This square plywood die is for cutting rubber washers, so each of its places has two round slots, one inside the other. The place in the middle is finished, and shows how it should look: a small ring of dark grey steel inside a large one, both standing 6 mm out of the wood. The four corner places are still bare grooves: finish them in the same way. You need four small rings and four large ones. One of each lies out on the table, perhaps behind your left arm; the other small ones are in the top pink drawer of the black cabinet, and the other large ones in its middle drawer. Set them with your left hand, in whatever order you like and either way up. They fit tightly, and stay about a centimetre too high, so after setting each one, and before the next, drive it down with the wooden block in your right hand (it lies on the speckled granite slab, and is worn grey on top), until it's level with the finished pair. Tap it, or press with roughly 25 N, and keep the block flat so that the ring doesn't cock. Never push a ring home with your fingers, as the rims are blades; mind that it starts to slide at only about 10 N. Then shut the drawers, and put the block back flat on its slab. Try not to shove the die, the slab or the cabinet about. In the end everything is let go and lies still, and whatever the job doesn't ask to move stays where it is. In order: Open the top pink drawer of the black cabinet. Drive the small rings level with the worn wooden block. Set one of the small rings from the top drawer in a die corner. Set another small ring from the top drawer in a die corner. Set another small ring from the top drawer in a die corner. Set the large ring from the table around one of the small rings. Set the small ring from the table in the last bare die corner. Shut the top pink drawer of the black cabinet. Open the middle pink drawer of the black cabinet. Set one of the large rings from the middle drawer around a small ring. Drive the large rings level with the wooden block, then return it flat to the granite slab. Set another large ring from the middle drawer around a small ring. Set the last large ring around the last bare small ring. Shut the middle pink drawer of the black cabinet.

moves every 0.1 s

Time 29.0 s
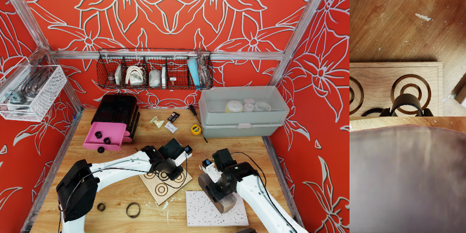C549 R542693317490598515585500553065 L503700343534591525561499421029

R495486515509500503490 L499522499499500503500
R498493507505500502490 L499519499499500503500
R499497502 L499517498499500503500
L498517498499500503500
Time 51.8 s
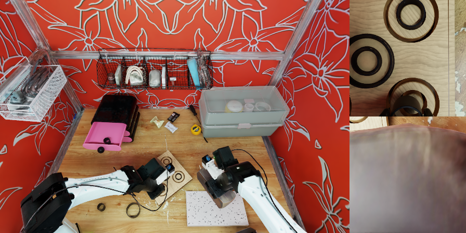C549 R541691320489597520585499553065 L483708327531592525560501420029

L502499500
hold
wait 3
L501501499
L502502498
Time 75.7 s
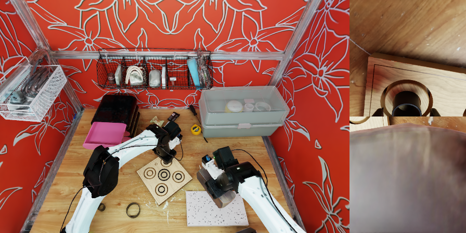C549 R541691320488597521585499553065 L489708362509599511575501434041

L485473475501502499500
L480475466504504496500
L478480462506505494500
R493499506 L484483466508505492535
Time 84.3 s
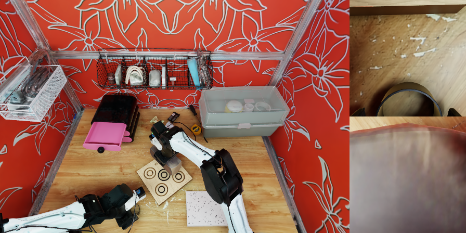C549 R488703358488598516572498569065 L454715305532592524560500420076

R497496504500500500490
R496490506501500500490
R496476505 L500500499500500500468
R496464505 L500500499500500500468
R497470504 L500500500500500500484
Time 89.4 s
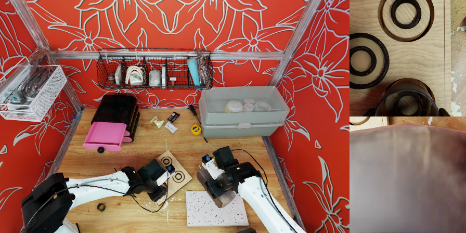C549 R541691320488597521585499553065 L484709326532592524560500420057

L502502501
L501502501
L500502500
hold
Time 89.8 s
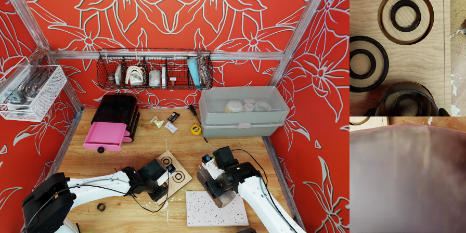C549 R541691320488597521585499553065 L484709327532591524560500420057

hold
L499502499
L499502499
L499502499
L498502499
L498502499
L498502498
L499501499
hold
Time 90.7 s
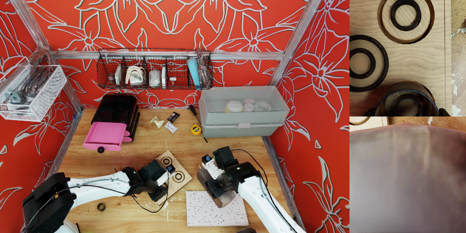C549 R541691320488597521585499553065 L484710326532592524560500420057

hold
hold
L500500499
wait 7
L500502499
L500504499499500501500
L500505499
L500505499
L500504499
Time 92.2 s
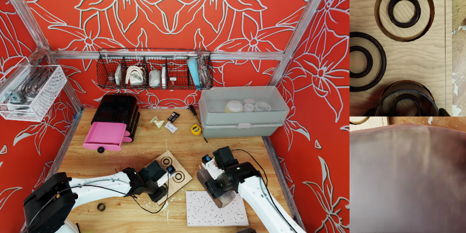C549 R541691320488597521585499553065 L484711326532592524560500420057

L500503499
L499503499
L499502499
L499502499
L499502499
L499502499
L499502499
L499502499
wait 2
L500500503501499500500
L501498507502499500500
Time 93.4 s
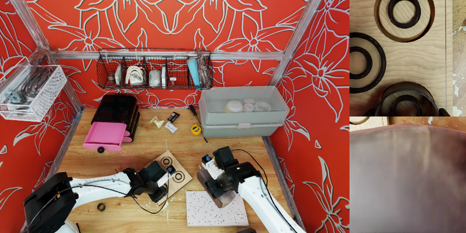C549 R541691320488597521585499553065 L484711326532592524560500420057

L500500506
L499501504501499501500
L497504501500499502500
L496507498499500503500
L496506498
L496506497498500502500
L496505497498500502514
L496505497499500502510
L497505497499500502506
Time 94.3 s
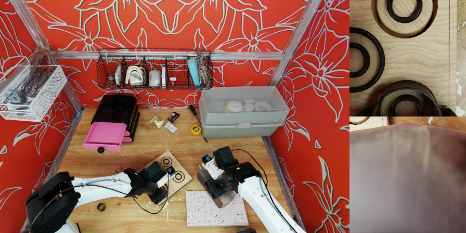C549 R541691320488597521585499553065 L483713326530592523560500420068

L498501499
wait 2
L501487501500500500500
L503474502501500499500
L498462501
L496451501502498497500
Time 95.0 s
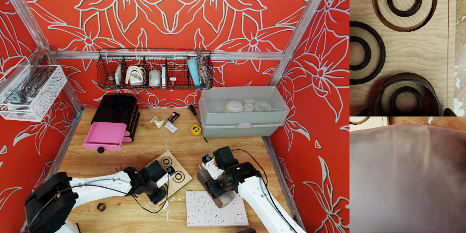C549 R541691320488597521585499553065 L482710325528594522560500420068

R491499501500499499490 L483457498503494496500
R481498501500498499490 L470471495503489496500
R475497503500497499490 L461486492502487498500
R466494505501497500490 L454496492501485500480
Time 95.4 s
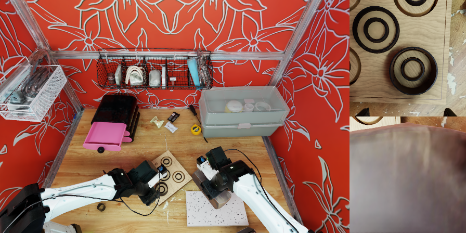C549 R535691319488598518583500556065 L474703321529592525566500425063

R462492508502498500490 L455495494501484499480
R458491509503499500490 L456493495502484498490
R456491509503499500490 L457492495503484498500
R457492510504500499490 L457493494503485498500
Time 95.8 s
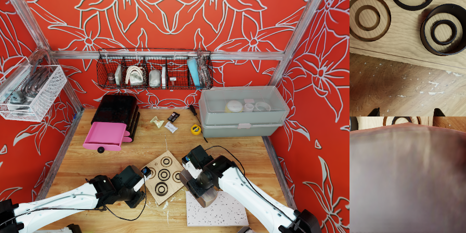C549 R521690320487598515578501562065 L459703318524592529576500436049

R457492510504500499490 L456495493502485499500
R457492510504500499490 L455496492502485499500
R458491510504500499490 L455497492502485499500
R458491510504500499490 L454498491501485500500
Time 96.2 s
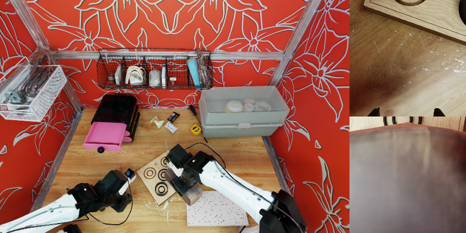C549 R506689321487598514576501565065 L445703314521592534585500448049

R458491509504499499490 L454498490501485500500
R459491507504499499490 L454499489501486500500
R463492506504499498490 L456500488501487501500
R477493504504500498490 L469500490500492501500
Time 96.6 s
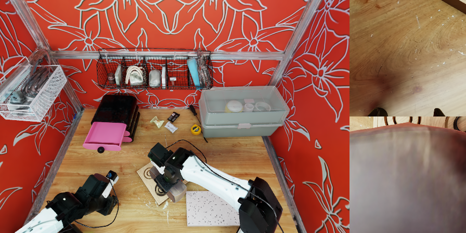C549 R491688323485598514573501569065 L430703312516591539593500463049

R484494503503500497490 L475501490499494501500
R490494503503500497490 L479501492499495501500
R490494504503500497490 L479501492500495500500
R489494504504500498490 L482499493500496500500
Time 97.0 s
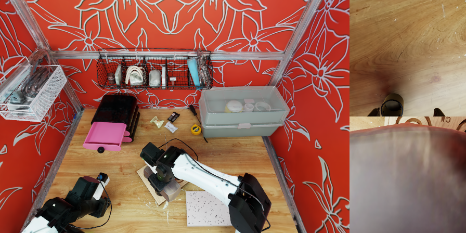C549 R486688324486598513572501569065 L423703309511591539596500472049

R492494503504500498490 L487499494
R496497502504500498490 L492501496
R499499502504501498490 L495504497
R501501502504501498490 L497505499
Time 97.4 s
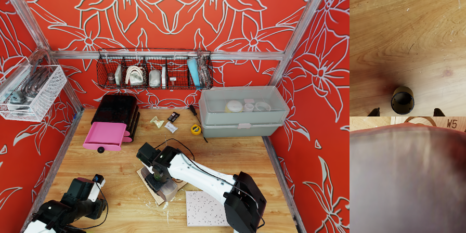C549 R483689324486598513571501570065 L419705308509592538597501474049

R501502503504501498490 L498505500502502499500
R500504503504501498490 L499503502503501498500
R500504503505501499490 L500501504504501498500
R501503503505501499490 L501497506505501498500
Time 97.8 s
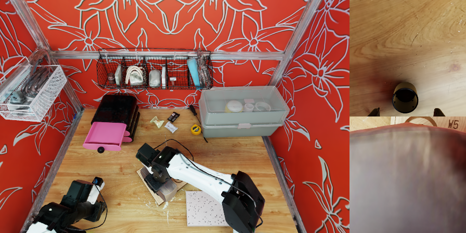C549 R482690324486598513571501570065 L418708306509593536597501474049

R502501502504501498490 L502495507505502498500
R504502501504501498490 L503494508505502498500
R505502500504501497490 L502494508505501498500
R505502500504501497490 L503494507505501498500
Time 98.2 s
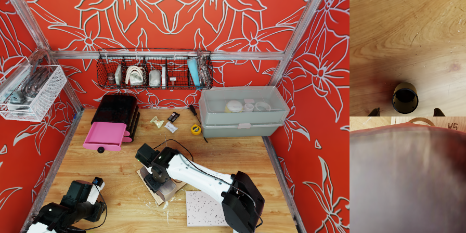C549 R482690325486598515572500570065 L418708306509593536597501474049

R504501500503501498490 L502494507505501498500
R504499501 L502495506504501499500
R502497502 L501496504
R501496502 L501498503
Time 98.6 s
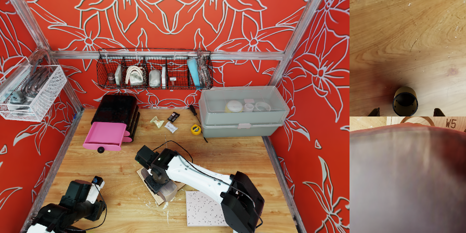C549 R483691325488598516572497569065 L418707308510591539596500473049

R501496501 L501498502
R500496500 L501498501
R501496500
R501496500
R501496500
R500496500 L498506500
R500497500 L497512499
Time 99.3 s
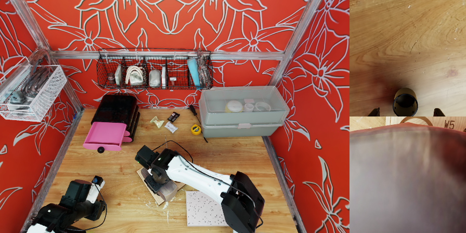C549 R483691325488598517572497569065 L418707308511591540596501473049

R500497500 L497514498
R501498500 L497516497
L499513499
L499512500
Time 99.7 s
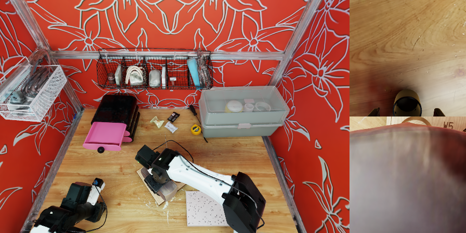C549 R483690325487598517572497569065 L418711307510591540596501473049

L500509500
L500509500
L499510500
L499512499
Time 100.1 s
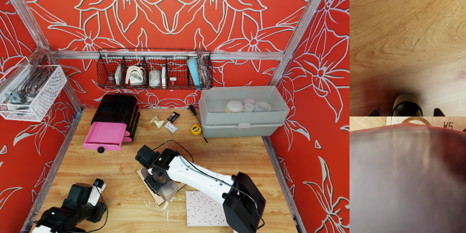C549 R483690325487598517572497569065 L418713308510591540596501473049

L499510499
L500507499
L500505499
L500505499
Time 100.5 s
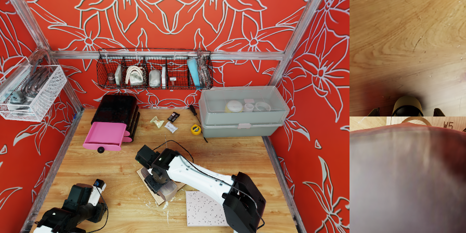C549 R483690325488598517572497569065 L418714308511591541596501473049

L499505498
L499505497
L499505497
L499503498
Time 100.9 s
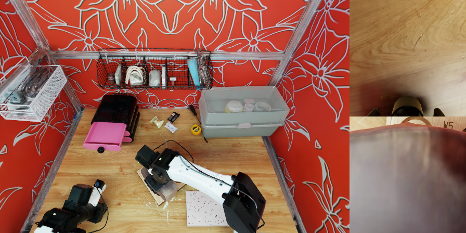C549 R483690325488598517572497569065 L418715308511591540596501473049

hold
hold
hold
hold
R499515500
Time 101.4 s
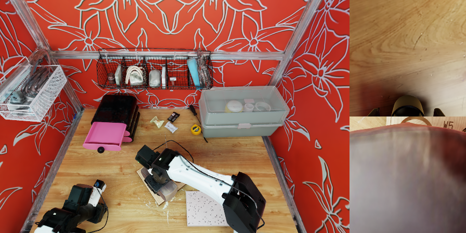C549 R483690325488598517572497569065 L417715307511591540596501473049

R499530500
R499543500
R497536502
R499534499498500498490
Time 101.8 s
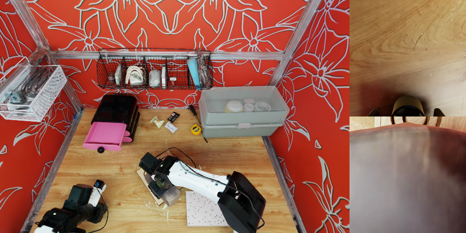C549 R486700323490598515572496569065 L417715307511591540596501473049

R502534496496499495490
R509544491492499491490
R511544490492500490490
R514545487489500488490 L500500500500500500468
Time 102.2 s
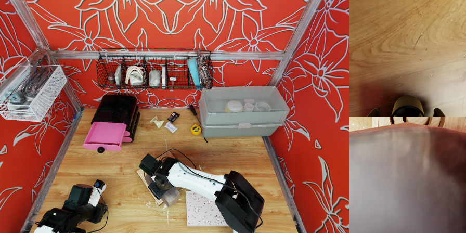C549 R486703323490598515572497569065 L417715307511591540596501473041

R500500500500500500490 L500500500500500500468
R500500500 L500500500500500500484
L500500500500500500488
R501502500 L500500500500500500488
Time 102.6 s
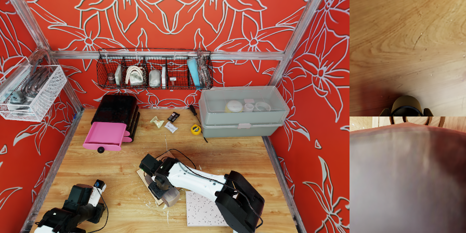C549 R486703323490598515572497569065 L418715307511591540596500473029

R501502500 L500500500500500500488
R500502499
R504516495496500496490
R508531492493499492490
R511539490491499490490
R514544487489499487490 L500485500501500500506
R517550483486499485490 L501470500
R518550483486499485490 L501468501
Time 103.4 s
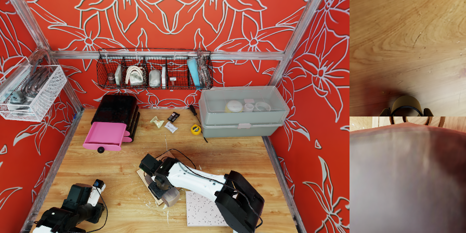C549 R486703323490598515572496569065 L418712308511591540596500473029

R519550483488499486490 L511467510501502500500
R520551482489499487490 L520475513499504500500
R520551481489499487490 L523478515498505500500
R514542487492499490490 L527481524501503500500
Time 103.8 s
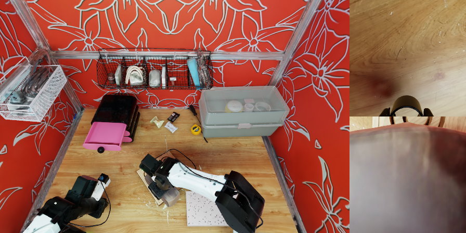C549 R486703323490598516572497569065 L424706310513593535594500466029

R509532492494499493490 L530483531505503499500
R503524497496500495490 L535485535506504498500
R499513500498500497490 L537485539506504498500
R494503503499499499490 L539483541507504497500
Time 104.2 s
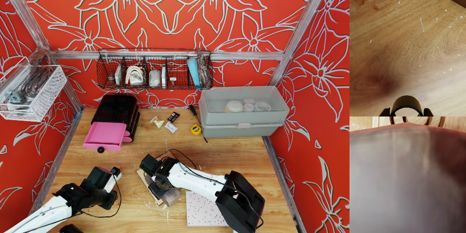C549 R486703323490598516572497569065 L433706317514594531591500459029

R490493507501500501490 L540482541507505497500
R491483507 L540482540508506496500
R491473507 L541483539507506497500
R492467506 L541485537506507497500
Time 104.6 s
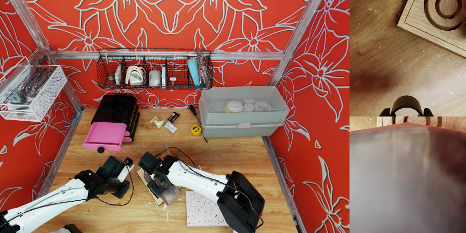C549 R485698324489598516572497569065 L445704327517593532588500453029

R507470504500501501490 L542486536505508498500
R523476501500502501490 L541486535505508498500
R535479498499503500490 L542486533504509497500
R544486497499504499490 L539488529504510497500
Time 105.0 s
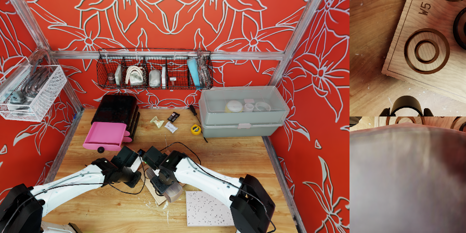C549 R490691324487598518574498567065 L456703338519593532584501446029

R547495495499504499490 L535490526503510498500
R545503495499503499490 L533491522503510498500
R543505495499503499490 L527497517502508498500
R540504497499503500490 L522501512502505498500
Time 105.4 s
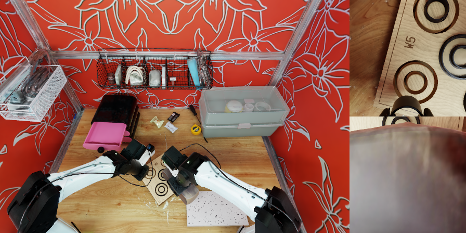C549 R507690322490598518578497562065 L464703344522592531580500440029

R537502499500502502490 L518505509502503499500
R537502499500502502490 L515507507502502499500
R537503499500502502490 L513508507503502498500
R536504499499502501490 L511508507503501497500
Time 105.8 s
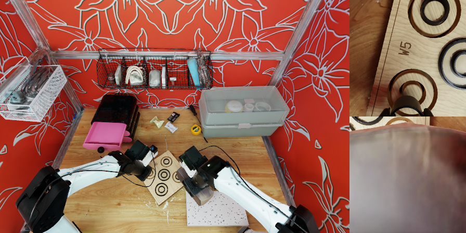C549 R522690321490597521582497557065 L466707345523593530579500439029

R535505498 L509506505503501498500
R531505498498500501490 L506505502
R525506498 L505502500
R518505498498498501490 L505500500
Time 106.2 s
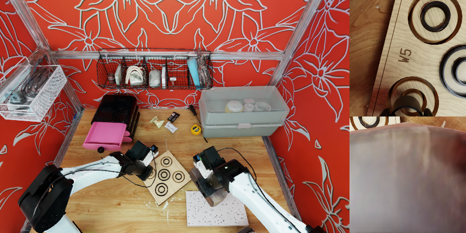C549 R534690321491597522585496552065 L467708346524592532579500439029

R512505498497498502490 L504501499
R508505499497498502490 L504501498
R506505500497498502490 L504501498
R504505500497498502490 L502501499
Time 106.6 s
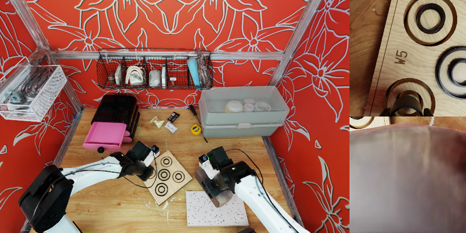C549 R539690320492597522586496552065 L468708346525591532579500438029

R503505500497498502490
R503504499497498502490
R503504499497498502490
R502505500497498502490
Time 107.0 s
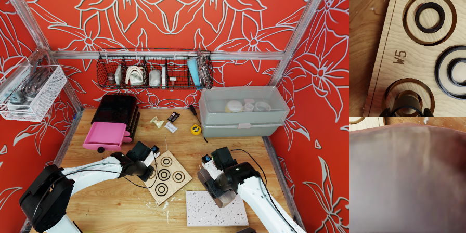C549 R542690320492597522586495551065 L468708346524592532579500438029

R499505500497498503490
R496505500497498503490
R494504500497498503490
R493504501497498503490
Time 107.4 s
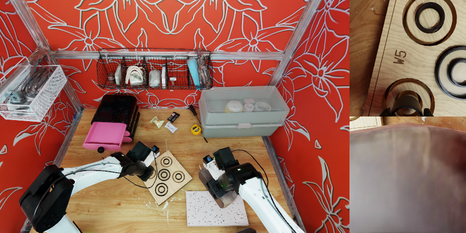C549 R543690319492597522586495552065 L468708346524592532579500438029

R494504501497499503490
R494504501497499503490
R494504502497499502490
R496504502
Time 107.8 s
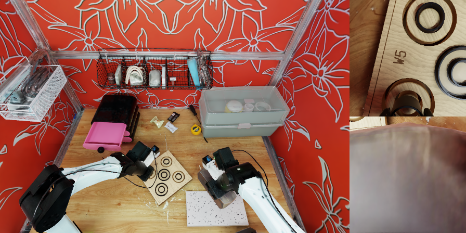C549 R542691319490597520585498552065 L468708346524592532579500438029

R497503503
R498500503
R498498503
R499498503
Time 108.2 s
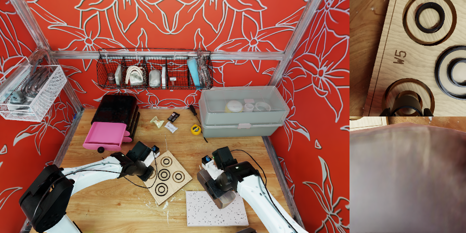C549 R541692319490598519585499552065 L468708346524592532579500438029

R499498502
R500498501
R500498501
R500498501
R500498501
R500498501
hold
R500498501
R500498501
hold
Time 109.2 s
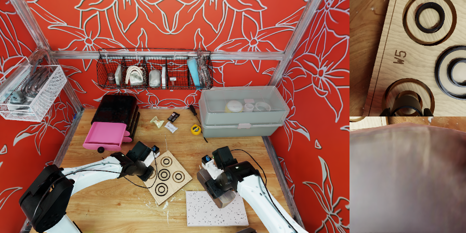C549 R541691320489597520585499553065 L468708346524592532579500438029

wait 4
L501501500
L502502500
L502503500
L502504500
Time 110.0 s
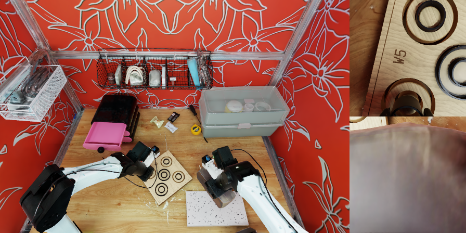C549 R541691320489597520585499553065 L468709346524592531579500438029

L502504500
L502504500
L502503500
L501503499
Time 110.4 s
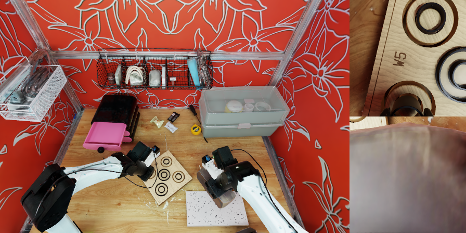C549 R541691320490598520585499553065 L468709346524592532579500438029

L501503498
L501503498
L501503498
L500503498
L499503498
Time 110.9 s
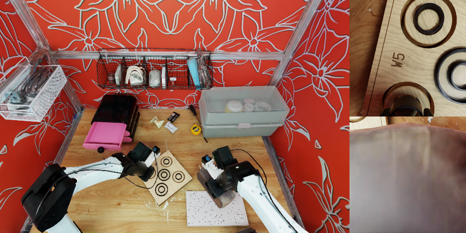C549 R541691320490598520585499553065 L469710346525591532578500438029

L499502499
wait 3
L499502499
L499504499
L499506499499500501500
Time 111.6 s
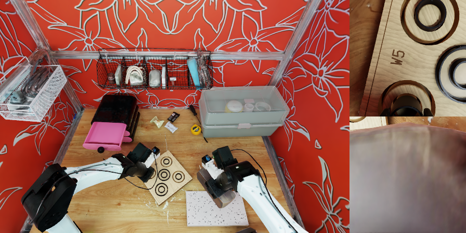C549 R541691320490598520585499553065 L468711346524592532579500438029

L499505499
L500503500
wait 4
L499499503501499501500
L498498507503498500500
L497500506502498501500
L497502504
L496505501500499502500
L496508497498500502500
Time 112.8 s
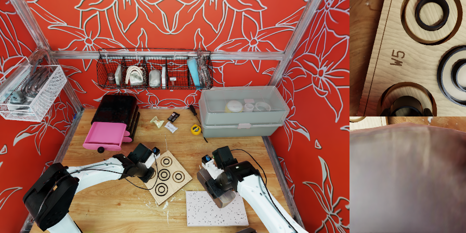C549 R541691320490598520585499553065 L468712346524592532579500439029

L497507497
L498506496498501501500
L498506496498501501514
L497506496498500501512
L498505497498500501508
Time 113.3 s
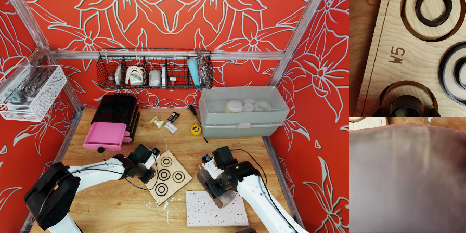C549 R541691320490598520585499553065 L468713345523592531579500439041

L499502498
L499501498
L499501498
L501488500500501500500
L502475502501501499500
R488499503500499500490 L498462501502500499500
R477498507500498500490 L495449501503499498500
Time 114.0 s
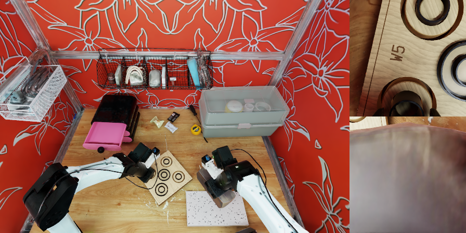C549 R540691320490598519585499553065 L468710345523593530579500439041

R465497512500497500490 L484450500508496496500
R458496515 L474459498511492495500
R459496517502500500490 L467472495511490496500
R460495518503501500490 L461480495512488496540
